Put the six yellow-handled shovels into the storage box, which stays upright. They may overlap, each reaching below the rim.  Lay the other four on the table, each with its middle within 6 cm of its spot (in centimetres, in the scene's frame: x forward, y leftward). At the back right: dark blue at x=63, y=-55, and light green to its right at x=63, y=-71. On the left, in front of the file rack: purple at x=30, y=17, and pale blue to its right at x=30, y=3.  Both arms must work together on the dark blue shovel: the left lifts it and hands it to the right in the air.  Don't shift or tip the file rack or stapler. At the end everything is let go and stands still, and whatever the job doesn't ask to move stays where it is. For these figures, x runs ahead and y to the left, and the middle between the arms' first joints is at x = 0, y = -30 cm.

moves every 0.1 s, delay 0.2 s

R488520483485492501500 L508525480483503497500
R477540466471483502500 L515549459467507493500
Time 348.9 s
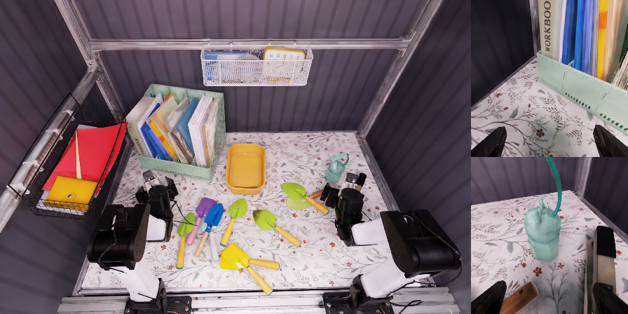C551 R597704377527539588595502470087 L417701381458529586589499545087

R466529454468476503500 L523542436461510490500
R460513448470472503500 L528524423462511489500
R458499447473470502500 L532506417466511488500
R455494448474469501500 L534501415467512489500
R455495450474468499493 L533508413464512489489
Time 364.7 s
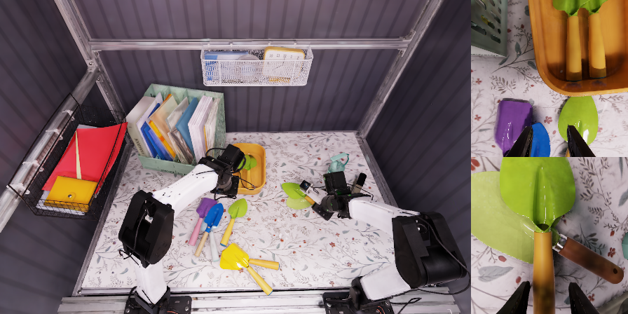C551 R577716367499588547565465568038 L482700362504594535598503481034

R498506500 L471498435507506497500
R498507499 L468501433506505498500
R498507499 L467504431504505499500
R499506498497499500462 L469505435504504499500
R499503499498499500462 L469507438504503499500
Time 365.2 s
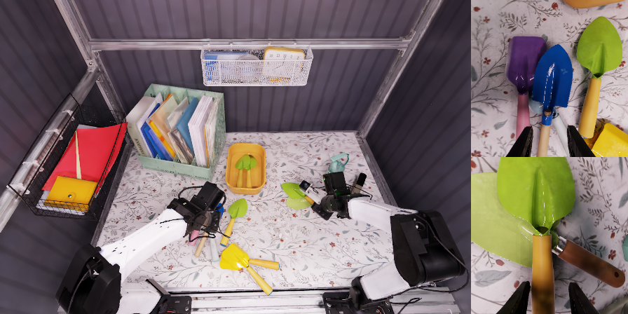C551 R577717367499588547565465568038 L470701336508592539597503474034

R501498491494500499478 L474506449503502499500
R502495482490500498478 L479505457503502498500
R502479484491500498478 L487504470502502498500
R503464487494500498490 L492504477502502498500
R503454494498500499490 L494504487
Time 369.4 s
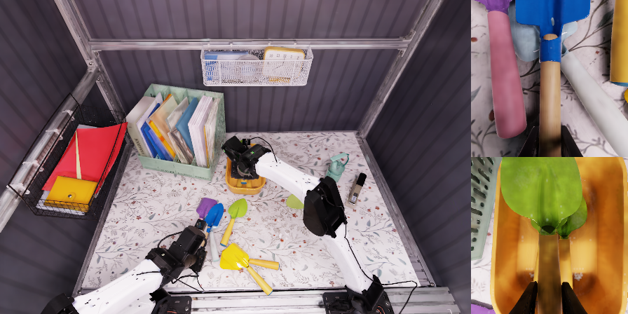C551 R505704393501589546600502494023 L463722322517588544593501462018

R505522502500501496490 L494463493496500503490
R505518502500501496490 L499453499500500500490
R506518501500501495490 L502451503502499499490
R506519501500501495514 L502459502501500499490
R506518501500501495513 L502466501501500499490
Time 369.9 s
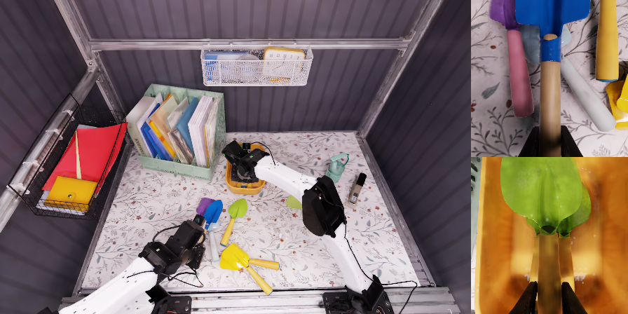C551 R505706393500589546600503494023 L463709322517588543593501462018

R506517500499501495512 L500478500
R505513498498500496500 L499487499
R504508498 L499492498
R502502498 L499492499
L500491500
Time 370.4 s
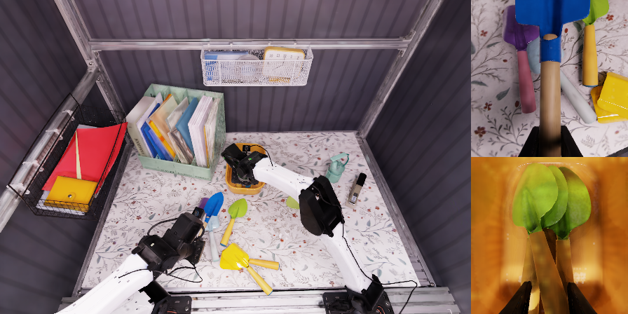C551 R506711393504589546600499493035 L463702322517588543592501462018

L501491501
L501492501
L501494501
L500498500
hold
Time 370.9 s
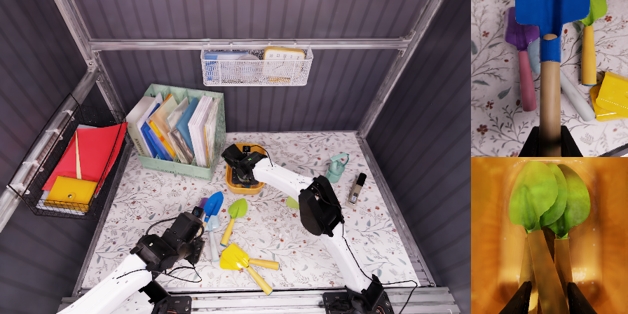C551 R506711393505589545600498493035 L463700322518588544592500462018

hold
hold
R499499501
R504491494498500498500
R510483487495500495500
R498457488497499503500
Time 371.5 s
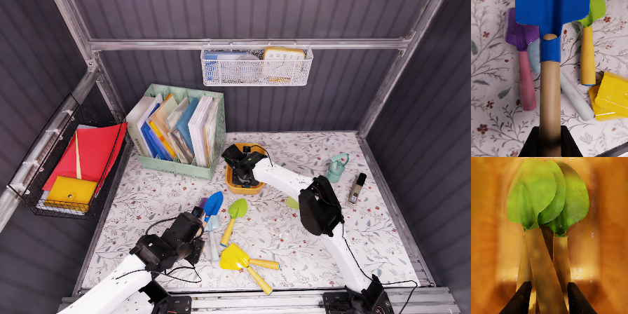C551 R507711392507590544600496493035 L464700322518588544592500462018

R484434493500498512500
R480419485500496524500 L516493510500493491490
R481410474499494533500 L532487519499486481490
R501424450493492536506 L553481530497482474490
R514437437489491538506 L568479537496481469490
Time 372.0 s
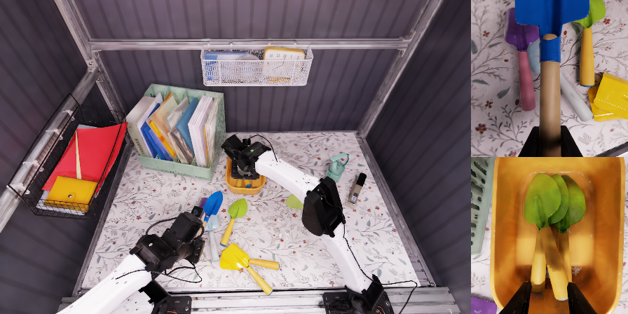C551 R504695389494591541600508496035 L466699323520587545594495466018

R525455435488491536506 L576477540496481467490
R524463441489492535500 L579476541496481466490
R515470452493493531500 L576474540498482467490
R510473460495494528500 L572477538498484469490
R504476472498495522500 L561483530499487475490
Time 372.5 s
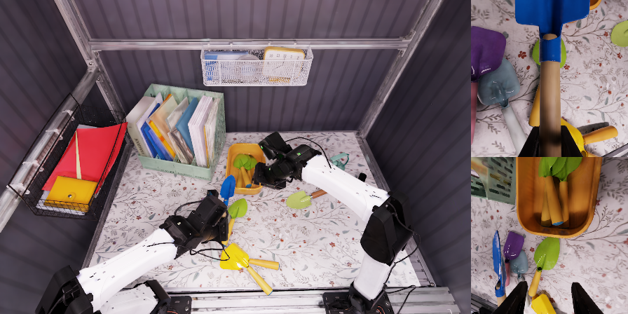C551 R519680365461588525591541497043 L492694337537581545593464489018

R502480480500496517500 L551488524499490479490
R497482489502497512500 L538491517500493485490
R496485494502498509500 L528494513500495489490
R495486497503498507500 L518496509500497493490
R495487498503498507500 L511497507501498495490
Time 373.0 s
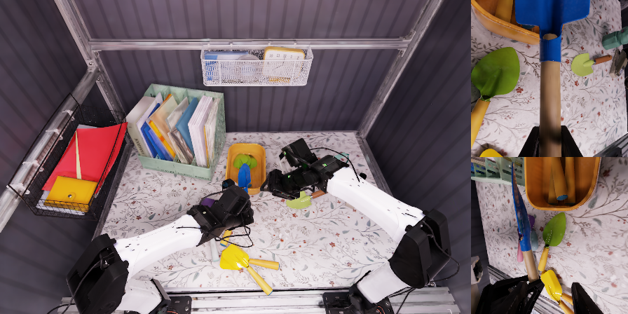C551 R522677357447583520584554497043 L510690344549573548583444501018

R496488498503499506500 L507498506501499497490
R497488498503499506500 L505500505
R497489498502499505500 L505500504
R498492499502499504500 L505501504
R498497500 L504500503
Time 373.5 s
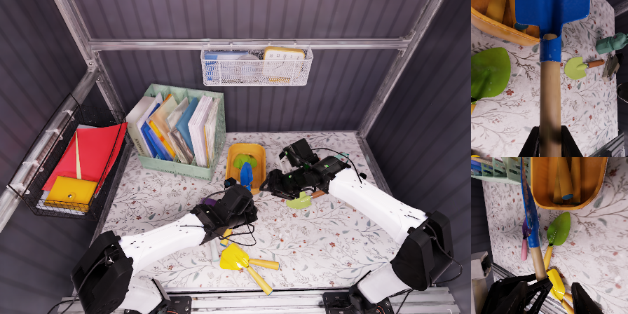C551 R521675357443580521581558499043 L511690345550572549581442503018

L503499502
L502498501
hold
hold
hold
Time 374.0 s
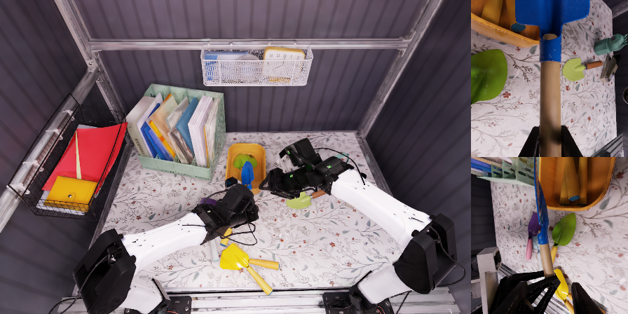C551 R521674357442578522580560500043 L512689346550571550581441502018

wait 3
R491501510507497500500
R481500521515494501500
R473512524516492501500
R468525522513491499500
R469535515507493497500
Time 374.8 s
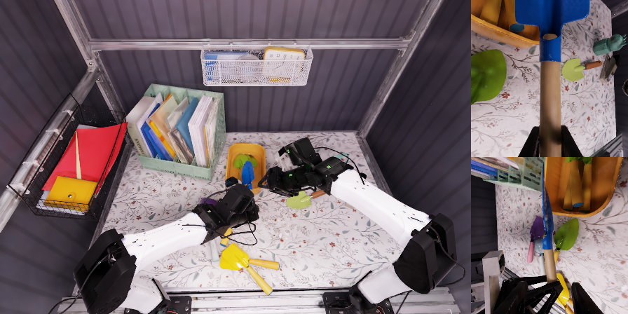C551 R518673361440575527579561507043 L512689346550571550581441502018

R472534512505495497500
R479526509504496498500
R485520507503497498500
R490512505502498498500
R493509503502499498500
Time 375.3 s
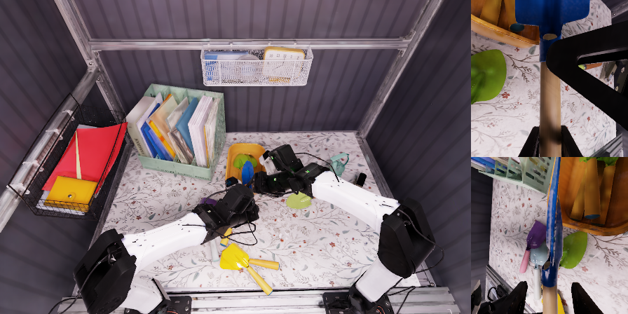C551 R510685364439575526579559514043 L512689346550571549581441502018

R495506502
R495506502
R496506501
R496506501
R497506501501499498460
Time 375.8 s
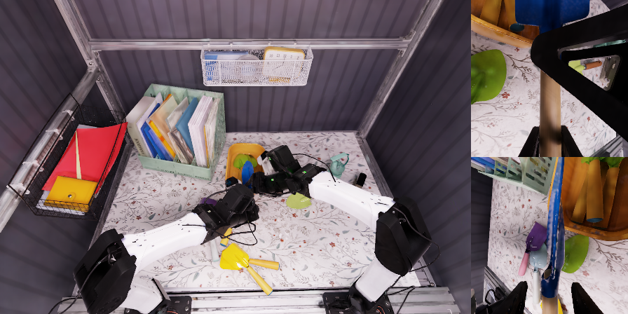C551 R508686365440575526580559515043 L512689346550571549581441502018

R498504501500499499460
R499501501501499499478
R500500501501499500484
R500500501501499500484
R500500501501499500484
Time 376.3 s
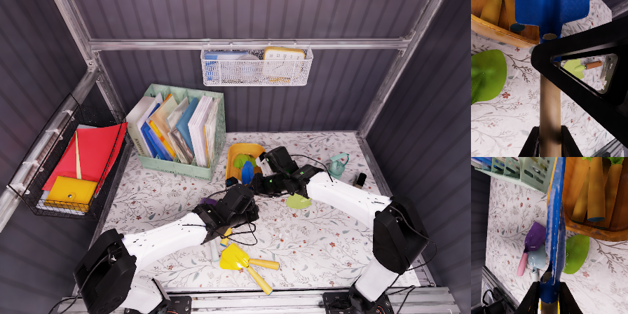C551 R508687364440576526580558516018 L512690346550571550581441502018

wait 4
L500500500500501500525
L500500500500500500525
L500500500500500500521
hold
R500498500498502501490
R500498500498502501490
R506499511498511501490 L488503488497502506500
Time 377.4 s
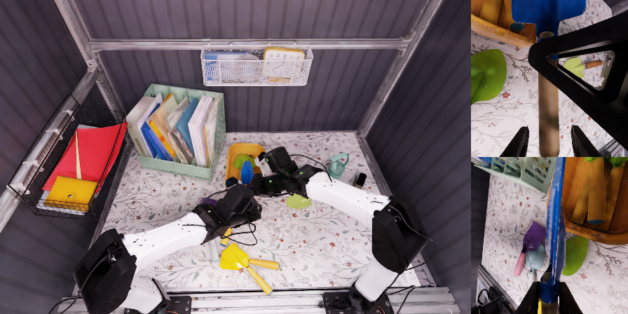C551 R508688365440576526580557518018 L512690346550571549581442502042

R512499523498519502490 L476507476494505511500
R523503536497528502490 L466496469496509515500
R533507546497534501490 L461481468499513515500
R542511553496538501490 L460491475500516520500
R546511554496540501490 L462506484499518524500
R546507554497540501490 L464525490497518529500
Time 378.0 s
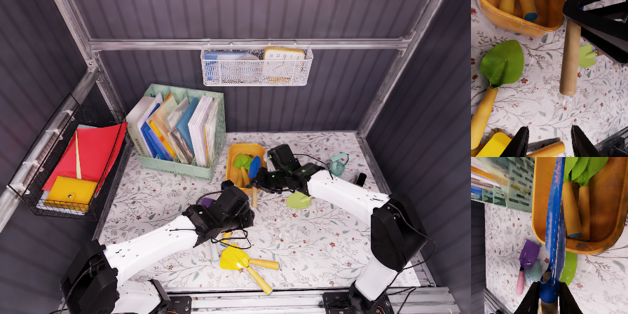C551 R516690375450577539582557492018 L503686337545578543588453493042

R545502554499541502490 L464536493496517531500
R545499555500541502490 L469537493497516530500
R547500553500542502490 L471534495498514528500
R549502552499542502490 L474527496500511524500
R551505549498542502490 L477524497500509521500
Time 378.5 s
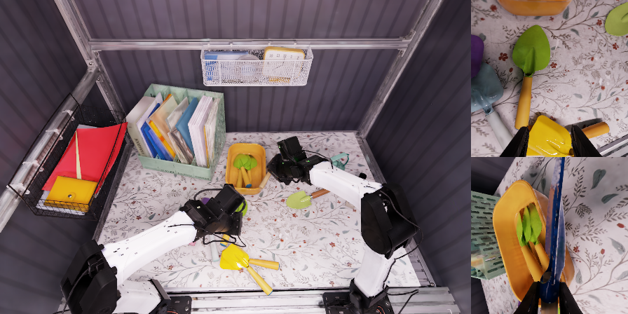C551 R533695395473579555567556452018 L493696335526591533595482475042

R552507545496542501490 L480520497500506516500
R553509541495542500490 L484518496499504513500
R554511537494542499490 L487514495499502509500
R555513533494542499490 L488512494498501508500
R549508545500539501490 L488511494498500506500
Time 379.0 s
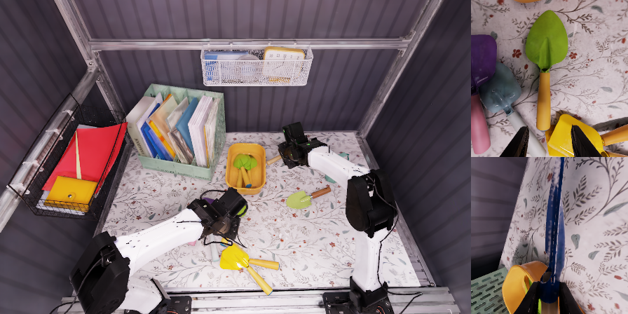C551 R550697416499580560535557425017 L489701335515594532594496467042

R544503556506536503490 L489511494498500506500
R534518548506528502490 L489511494498500506500
R526536531504520501490 L489511494498500505500
R519552504497513499490 L491509495498499505500
R513556494494508498490 L494506497498499503500
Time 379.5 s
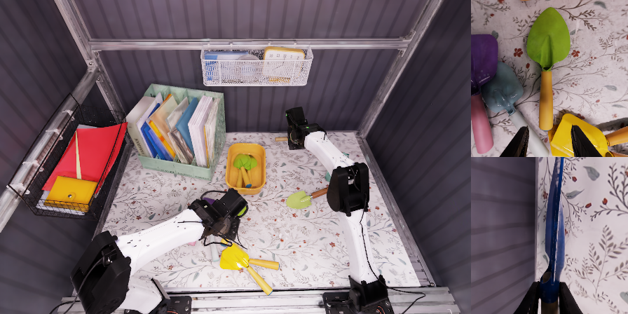C551 R563701438519576562501563423017 L488702334513594531594499466042

R508544491495505497490 L497502499
R506533493496503497490
R506520495498503497490
R505512497499503498490
R505509497499503498490
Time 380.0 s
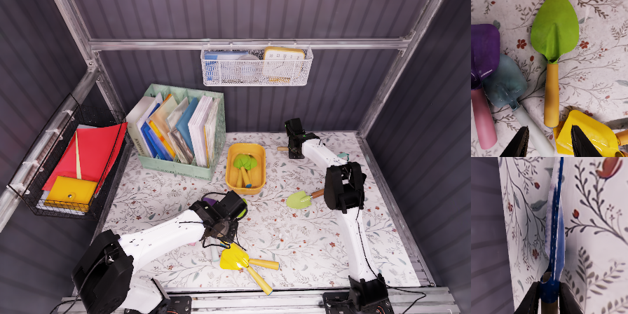C551 R565716436522579557498559419017 L486703333510595530594501466042

R505508496499503497490
R505509495498502497521
R506509495498502497521
R504507496498502498518
R503505497
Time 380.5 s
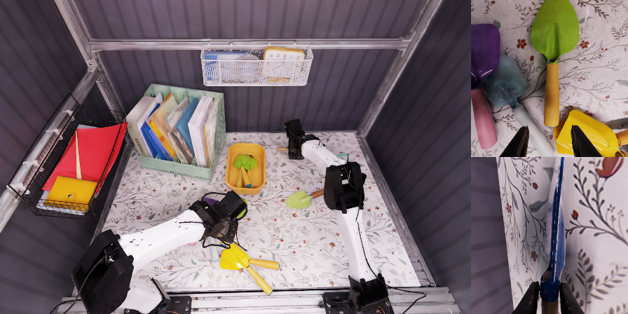C551 R566717436523579557497559419037 L486703333510595530594501466042

R502504497
R501504497
R500504497
R500504498
R500503498
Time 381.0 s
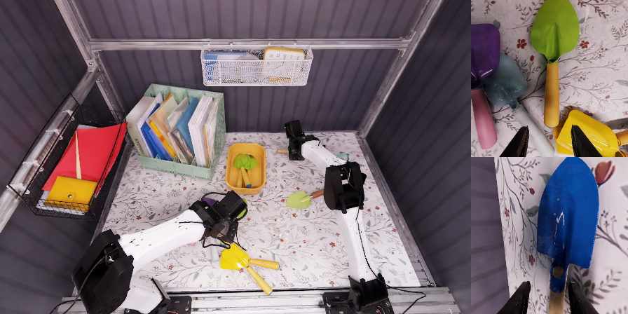C551 R567718436525579557497559419037 L486703333510595530594501466042

R500502499
hold
hold
hold
hold
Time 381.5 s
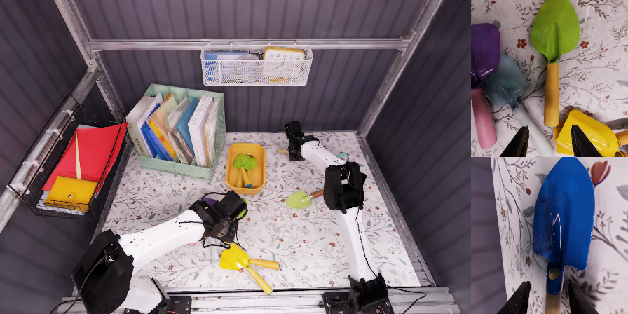C551 R567719435525579556497558419037 L486703333510595530594501466042

R499498501
R499498501
R499498501
R499498501
R499498501
R499498501
R499498501
R499498501
R499498501
R499498501
R499498501
R499498501
R499498501
R499498501
R499498501
R499498501
R499498501
R498491495499499500500
R496483488497499499500
R486462481498492500500
R475441475501486500500
R467437456499477500500
R463441443498470499500
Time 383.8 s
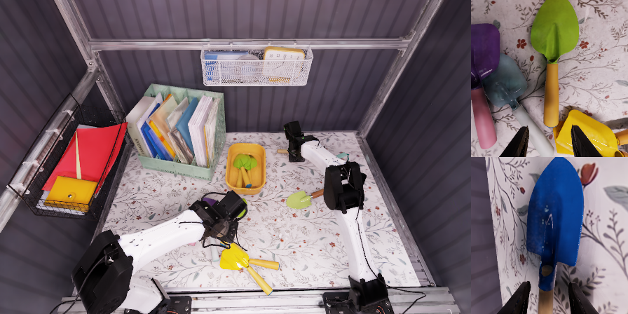C551 R565716431523581553501554416037 L486703333510595530594501466042

R464463432495465497500
R466483430492463495500
R467496430492462494500 L509505508503502497500
R468498430492461493500 L517509516506503494500
R469495430494461493500 L516525517505504495500
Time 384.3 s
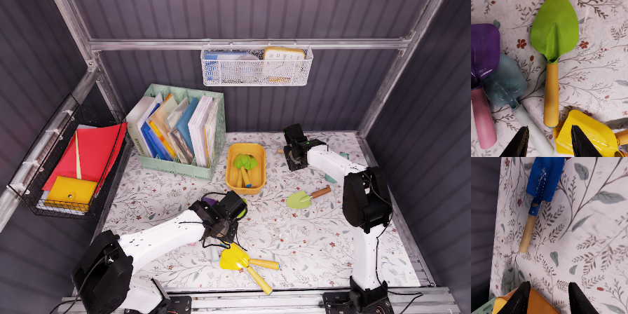C551 R552704401504587549539544419037 L487703334511594531594500466042

R469490432495461494500 L510542514502504499500
R471489432496461493500 L503550509499503503500
R473492430496462492500 L501547507498503504500
R477496426496462491500 L502533506499502502500
R480498425496462490500 L501525505499502502500
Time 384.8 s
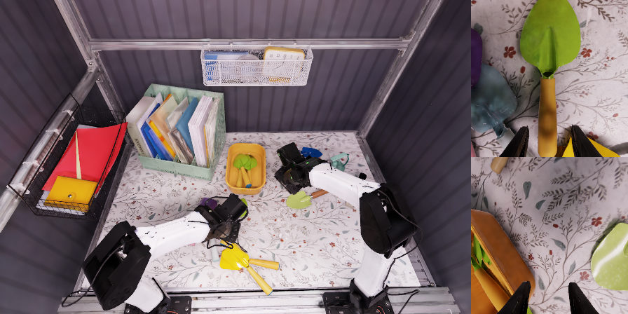C551 R541703378491591541573534441037 L489715337512594531594500465042

R483499425497463489500 L500517503
R485499426498463489500 L500514501
R487500425499464488500 L499512499
R490500426500465488500 L498511498499502502500
R492500427501465488500 L498512498499502502500
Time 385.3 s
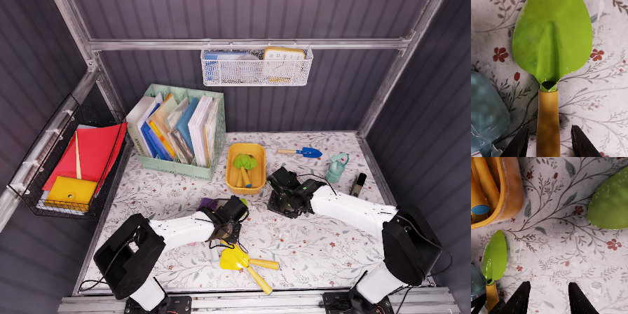C551 R531702349485593532596522481037 L490719339512594531594499465042

R495501430503466488500 L497512497498502503500
R497501431504467488500 L497510497498502502460
R497502432505467488500 L499505499499501501460
R497502435506468490500 L493497493497500503479
R497502438506470491500 L486493487494500507478
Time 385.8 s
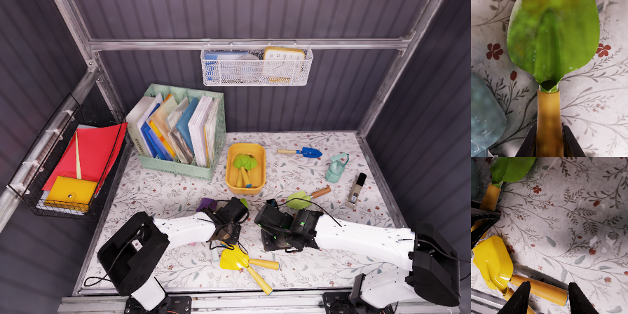C551 R522701317481595526594510534037 L489721338511595530593500464023

R500502448506475492505 L488477488495500506478
R501501457506479494505 L491461491496500504490
R504501472505485495500 L495451496498500502490
R504501481504489496500 L502444503502499498490
R506502492503494497500 L506449506504499496490
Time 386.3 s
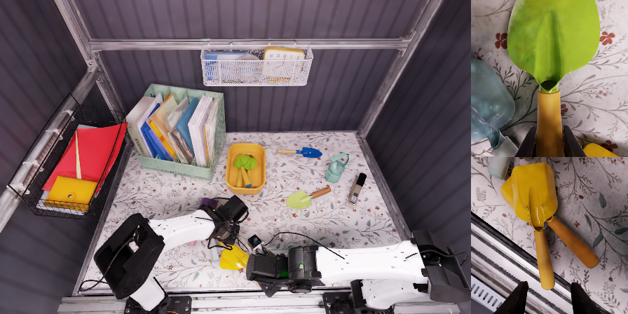C551 R517701297478595524579503562042 L487715336507596525593503463023

R507502498503497497500 L505456506504499496490
R507502502503499498500 L503470503503499498490
R507502502502499498500 L502478502
R507502501502499498500 L501483501
R507502501502499498500 L501484502503499498490
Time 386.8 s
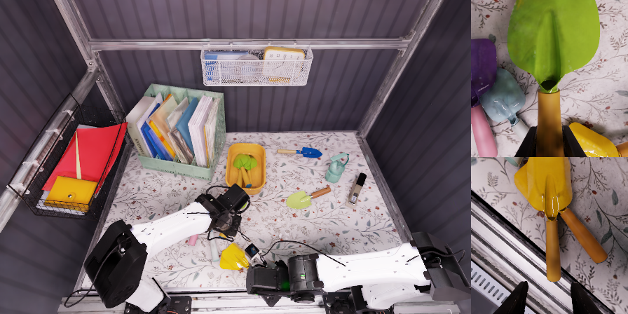C551 R517701295478595524576501565042 L488704338509596528593502463023

R507502501 L503483503503499497490
R506502501 L503483503503499497490
R504500501 L504484504503499497490
R502499500 L503489503503499498490
L501496501
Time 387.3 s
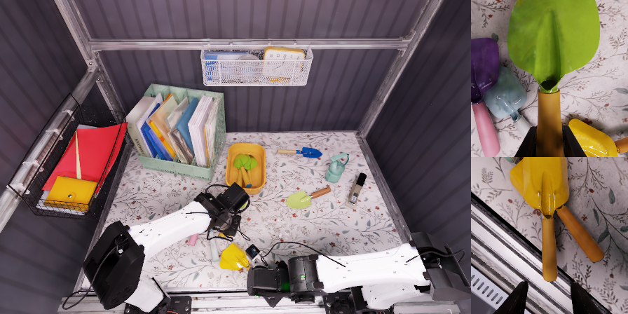C551 R519702295480595525575498566042 L489701339511595529593501463023

hold
L499502500
hold
hold
hold
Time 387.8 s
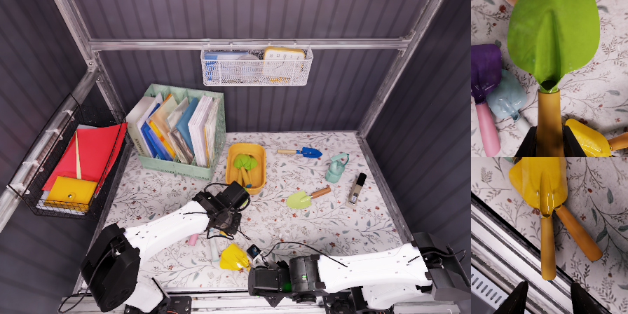C551 R519702295480595526575498566042 L489700339511595530593501464023

hold
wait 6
R488504503500498503500 L500498507
R477509505500495506500 L500494514499499501490
R477521509500496505500 L505487534500495501490
R481533511500497502500 L511481553502493500490
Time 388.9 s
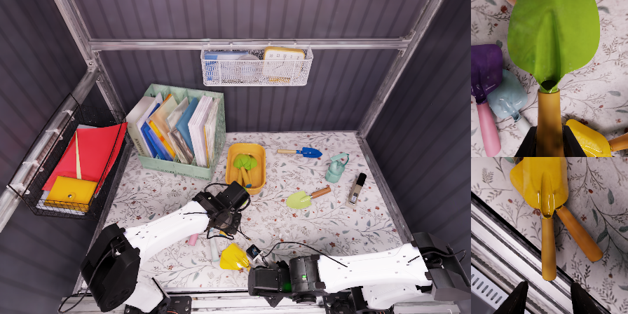C551 R517702295477594526574500567042 L489700339510595531593501464023

R486535511 L514482567503491500490
R486530509499498501500 L512486570503491501490
R486524507498498502500 L510494570502491502490
R488523507498499501500 L509499569501491502490
R493522505 L514502576504492500490
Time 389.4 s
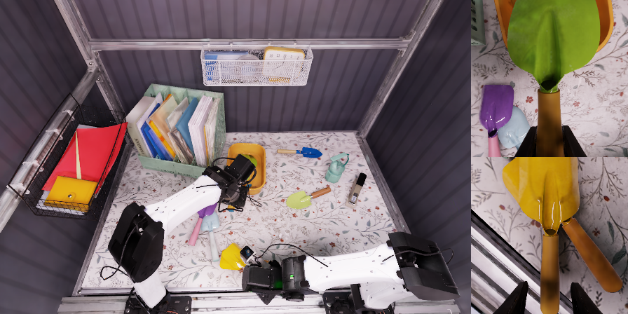C551 R514713299477594526573498569042 L496693365509593537597500477023

R497521504498500498500 L520501583507492497490
R497514502 L516519567506494497490
R496509502 L508537547503496499490
R496506501 L498550521499497502490
R497505501 L496551511497498502490
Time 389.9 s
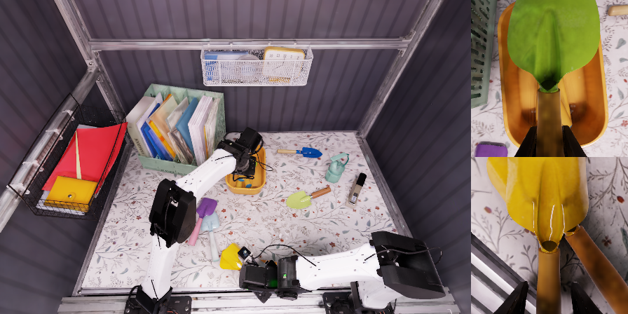C551 R514719300479594526573497569042 L503696393508589544599499486023

R497505501 L496543504497499502490
R498505501 L496535502497500502490
R498504501498500500460 L497523504
R498502500499500500460 L497516504
R498500500500499501479 L497513504
